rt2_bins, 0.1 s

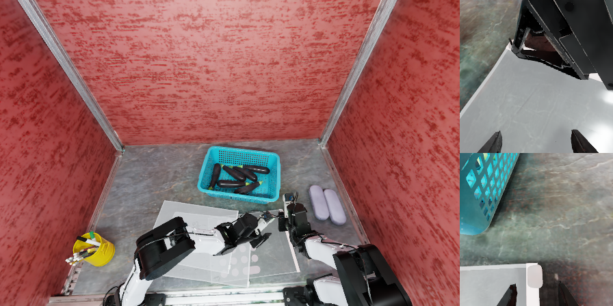R 302 -263 26, 72 3 -69, 6 -100 1, 32. L 246 -170 17, 37 -72 -59, -89 -46 0, 56. Camera -62 -28 881, 64 -1 -77, -4 -100 -1

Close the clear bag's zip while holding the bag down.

0 128 128 125 128 127 128 162 128 128 128 128 128 128 99
